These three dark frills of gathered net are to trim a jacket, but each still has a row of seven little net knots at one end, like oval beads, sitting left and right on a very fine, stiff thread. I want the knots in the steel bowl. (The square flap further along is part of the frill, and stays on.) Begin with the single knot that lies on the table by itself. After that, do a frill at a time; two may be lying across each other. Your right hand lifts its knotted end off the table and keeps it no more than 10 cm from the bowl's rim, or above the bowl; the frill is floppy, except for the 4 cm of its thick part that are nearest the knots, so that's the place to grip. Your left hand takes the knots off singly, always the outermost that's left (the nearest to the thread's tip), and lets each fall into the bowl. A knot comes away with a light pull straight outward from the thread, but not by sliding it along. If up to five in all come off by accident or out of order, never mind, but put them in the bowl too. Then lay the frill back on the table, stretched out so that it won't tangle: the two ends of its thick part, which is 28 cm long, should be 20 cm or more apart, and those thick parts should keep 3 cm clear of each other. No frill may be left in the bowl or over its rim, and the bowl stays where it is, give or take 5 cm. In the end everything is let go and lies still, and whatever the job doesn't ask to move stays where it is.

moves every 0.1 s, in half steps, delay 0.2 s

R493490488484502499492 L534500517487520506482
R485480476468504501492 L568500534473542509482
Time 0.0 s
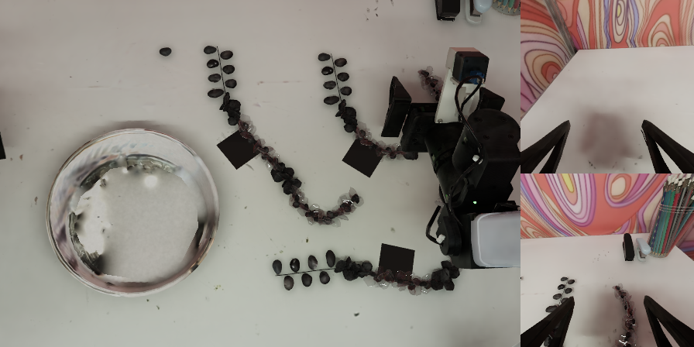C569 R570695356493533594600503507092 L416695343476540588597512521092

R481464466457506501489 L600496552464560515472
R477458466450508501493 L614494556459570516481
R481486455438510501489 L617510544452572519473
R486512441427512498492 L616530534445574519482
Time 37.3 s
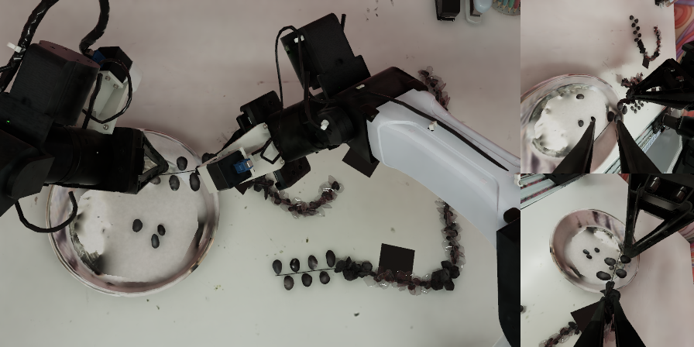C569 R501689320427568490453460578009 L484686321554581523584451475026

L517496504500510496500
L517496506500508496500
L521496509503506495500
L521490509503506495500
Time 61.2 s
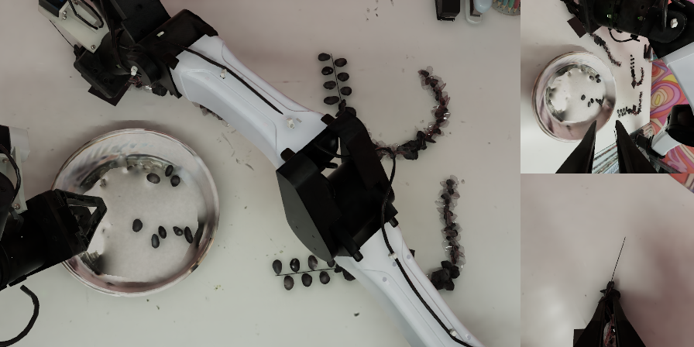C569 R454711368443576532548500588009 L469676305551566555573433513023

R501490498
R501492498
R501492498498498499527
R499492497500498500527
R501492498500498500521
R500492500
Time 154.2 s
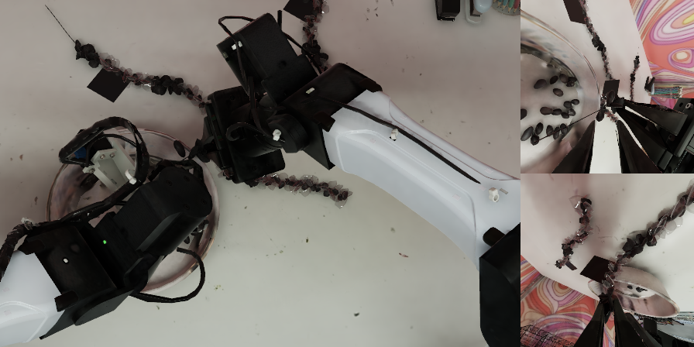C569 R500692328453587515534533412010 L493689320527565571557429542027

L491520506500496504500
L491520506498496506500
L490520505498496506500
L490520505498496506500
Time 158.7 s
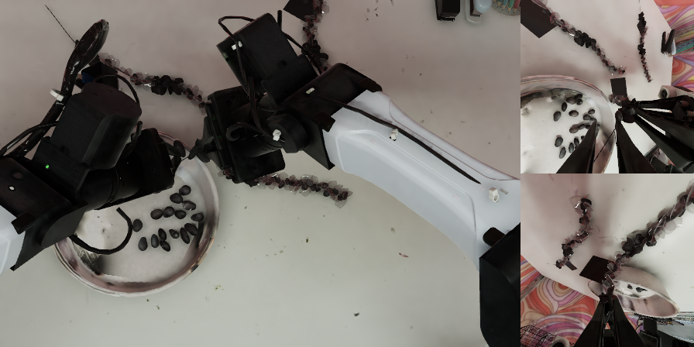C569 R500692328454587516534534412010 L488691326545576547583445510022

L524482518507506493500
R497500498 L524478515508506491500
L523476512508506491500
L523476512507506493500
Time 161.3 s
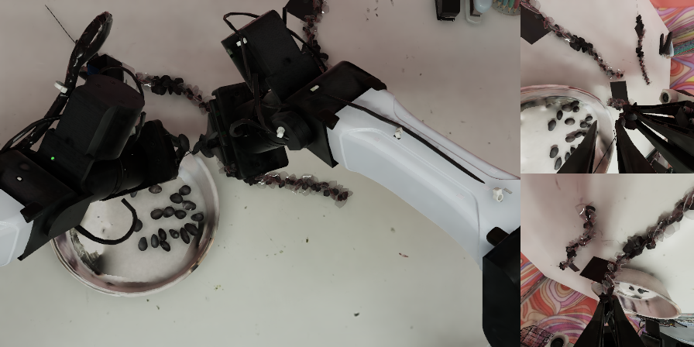C569 R501692329454587517532534412010 L489691328546575547582443509022

R496504495 L506492502
R496504495 L506492502
R494504494 L506492502
R494506494 L506492502
R494506494 L506492502
R494506494 L506492502
R494506494 L506492502
R494506494 L506492502
R495506492 L506492502
R495506492 L493488493
R494506494 L481486488
R494506494 L476486485
R495508492 L477482480
R496508495 L475498472495500504500
R511510512 L449554465478492524500
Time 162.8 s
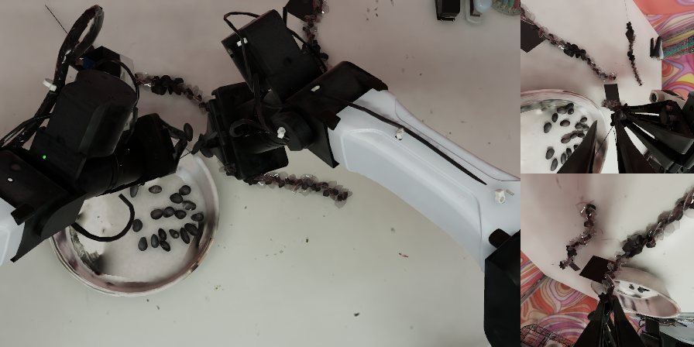C569 R499691327452586515534534413010 L493679330557563553574433498022

R516508520500506496490 L442584458468490532500
R514508516502506497490 L440590457465488532500
R512504515502504497490 L437588454464488534500
R508500510 L433586457464486534500
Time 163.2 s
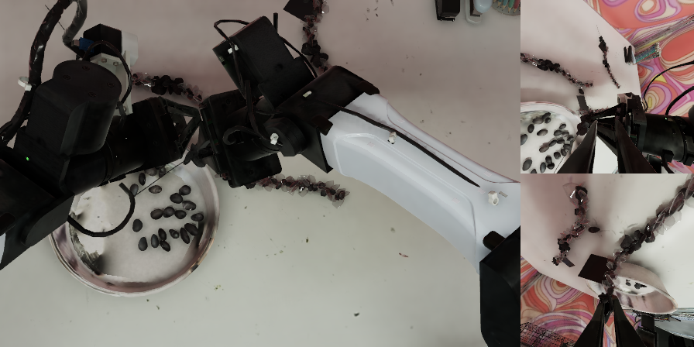C569 R499692326452587513535532412010 L494672330561557555571430493022

R506500506 L432592461464486534500
R504498505 L429604462462484537500
R502498504 L428618463461482539500
L427620465461482539500
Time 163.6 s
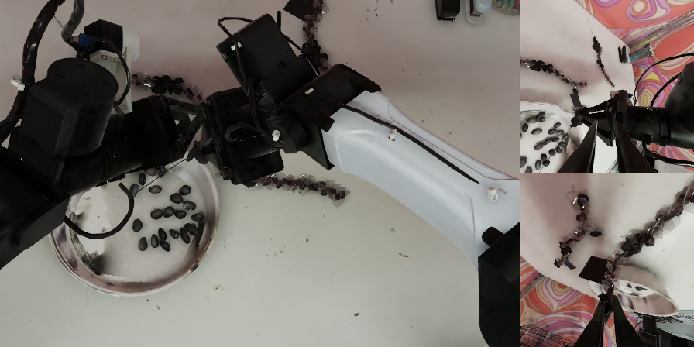C569 R499692327452587514534533412010 L495668329564554555569429490022

L426620467461482539500
L425620469461482539500
L429616466462482537500
L435608468464484534500
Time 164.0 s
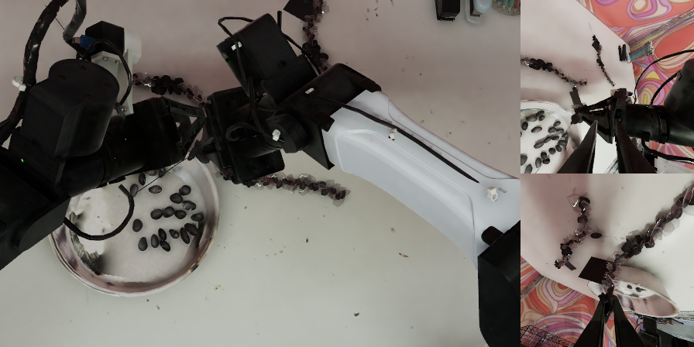C569 R500693328453587514534533412010 L495669328563556554570430492022

L443592470469486530500
L457568475473490523500
L470552476478496519500
L479540477481498514500
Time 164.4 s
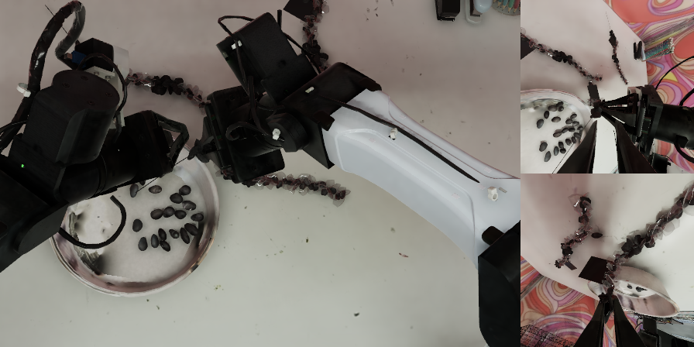C569 R500692328453587514534533412010 L489678327554565553577436501022

L487532480484500511500
L492522483488500507500
L495512490493500503500
L499504494
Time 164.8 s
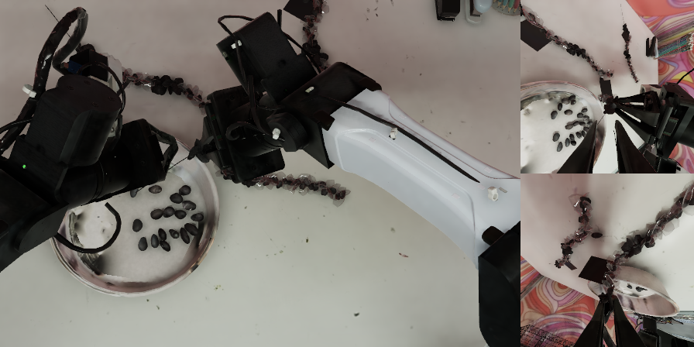C569 R500692328453587514534533412010 L487682324549572549580441506022

hold
hold
L503498499
L503498499
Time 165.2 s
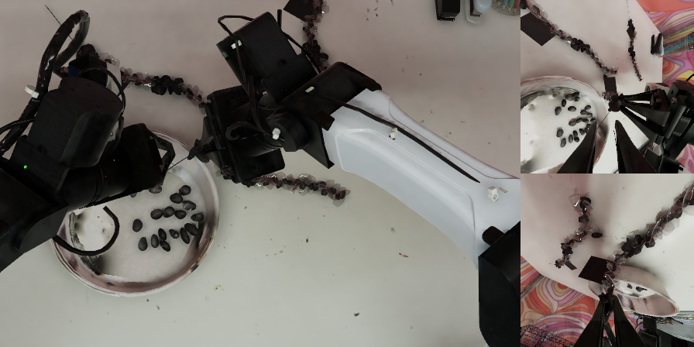C569 R500692328453587514534533412010 L486683324549573548581442507022

L503498499
hold
L503496499
L504496500
L504496500
R529504492498500496490 L504494500
R559506486497500493490 L502496501
R582508476497498491490 L502496501
R594504465495492490490 L502496501
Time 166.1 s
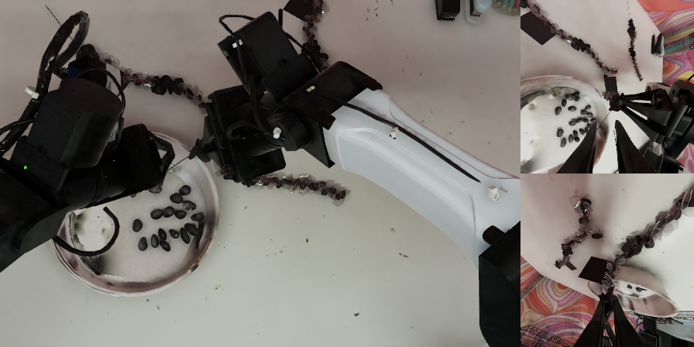C569 R502693329454588514534532412010 L486683324549573548581441507022

R591494461498488489490
R588492459499484490490
R588496452497482491490
R588496447495480490490
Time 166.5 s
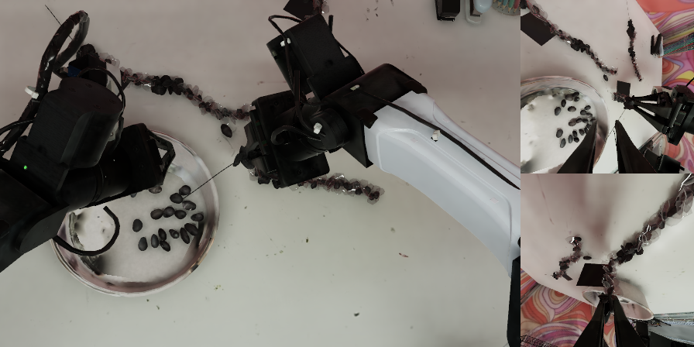C569 R517694326459591512537529412010 L486683324549573548581441507022

R587494446495480490490
R583488441495480490490
R583484434493478488490
R579480432493478488490
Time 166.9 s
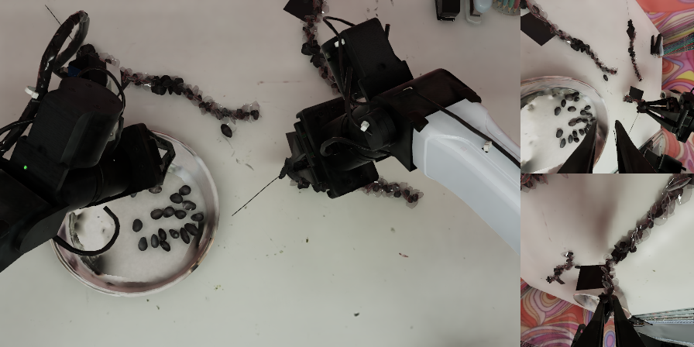C569 R530693322463593509544526414010 L486683324549573548581441507022

R569474423493478488490
R559468412491480487490
R548466410490480486490
R517492411490482486490
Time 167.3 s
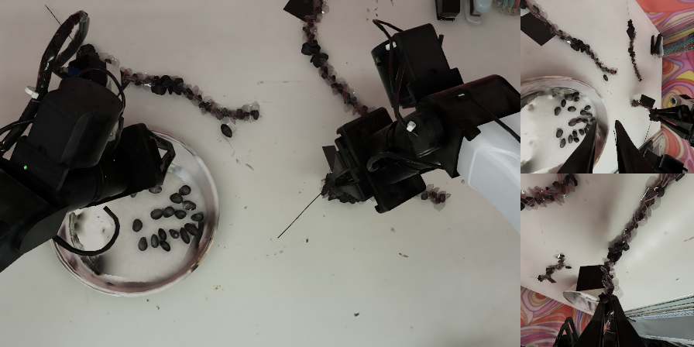C569 R540688315467594506551523418010 L486683324549573548581441507022

R485520412488484485490
R465540418488484485490
R453550429488490485490
R453552448493496488490
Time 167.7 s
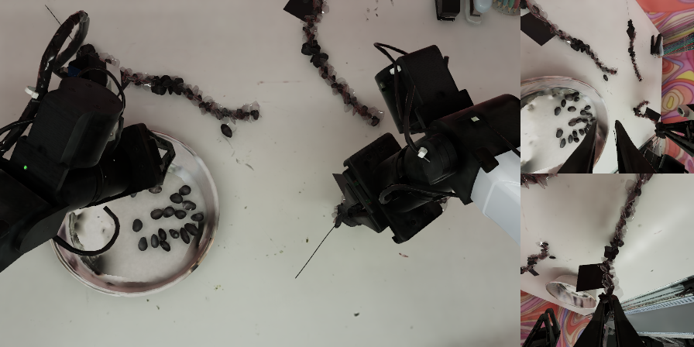C569 R539687303472596498562517424010 L486683324549573548581441507022

R448556459494498487490
R446562465494502487490
R443564470496506488490
R446562473495510490490
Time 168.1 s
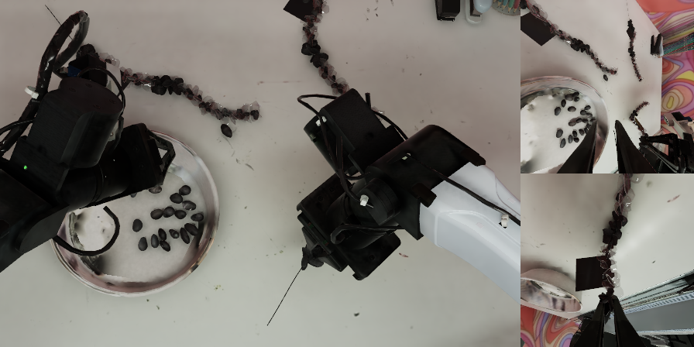C569 R529695296478597493569510428010 L486683324549573548581441507022

R467544481497510493490
R472538484497510493490
R475536484497510493490
R472540480497506491490
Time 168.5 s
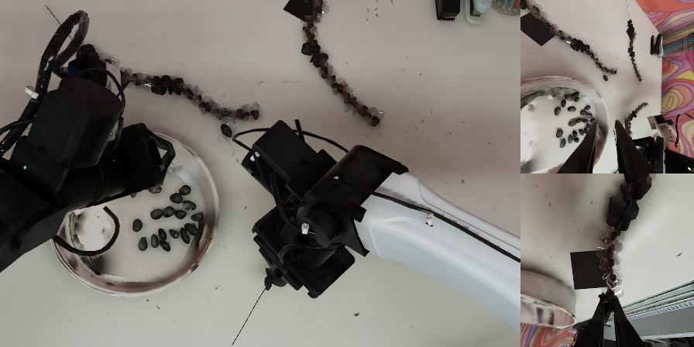C569 R521702293482598491568506427010 L486683324549573548581441507022

R474534481497506493490
R481522488500506496490
R483514494502506497490
R485514493500506496490
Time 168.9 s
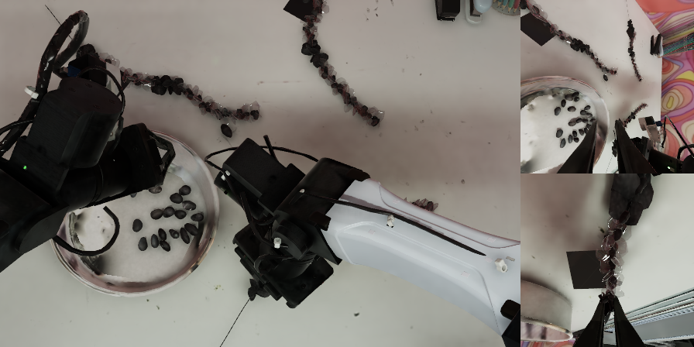C569 R517707290485598489568502427010 L486683324549573548581441507022

R485514493500504496490
R488514492
R488512492499504497490
R488512492
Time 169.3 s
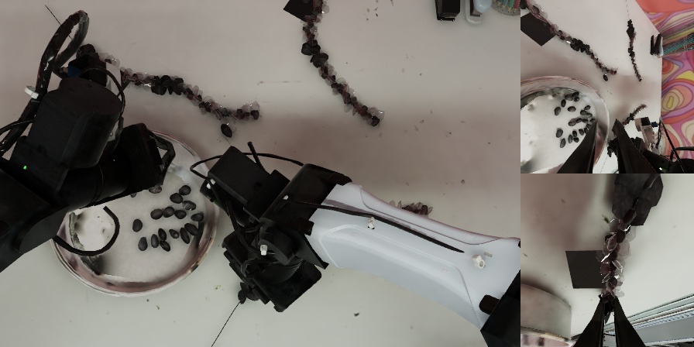C569 R515709290486598489568501426010 L486683324549573548581441507022

R493508493
R495504492
R499502494
R500502493
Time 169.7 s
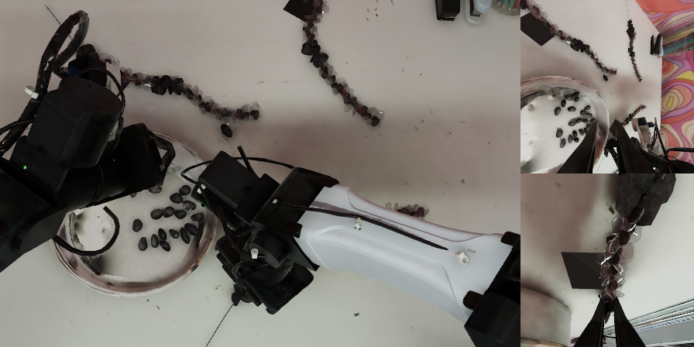C569 R513711290486598488567501426010 L486683324549573548581441507022

R502502494
R502502494
R503502495
R503502495
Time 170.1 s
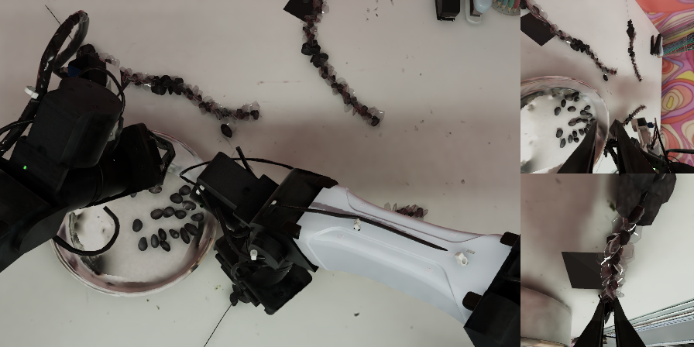C569 R513711289486598489567501426010 L486683324549573548581441507022

R504502498
R504502498
R504502498
R504500498
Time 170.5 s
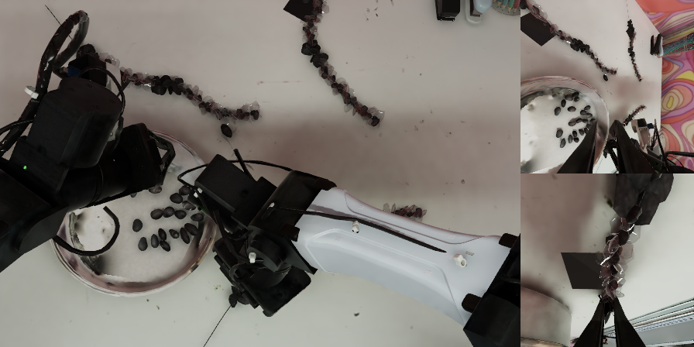C569 R513711289486598489566501425010 L486683324549573548581441507022

R504500498
R504500498
R504500498
R504500498
R504500498
R504500498499500497526
R504502498499500497526
R503500499498500499521
R501500498
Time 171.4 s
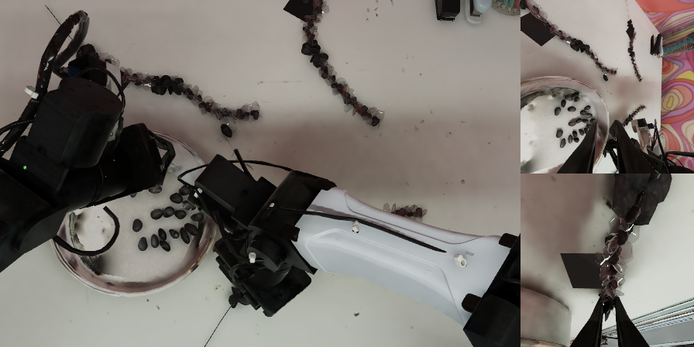C569 R513711289487599489566500425034 L486683324549573548581441507022

hold
hold
R500470500 L516488512494500510500
R498440499 L530476527487500520500
R496414502 L539474535483500527500
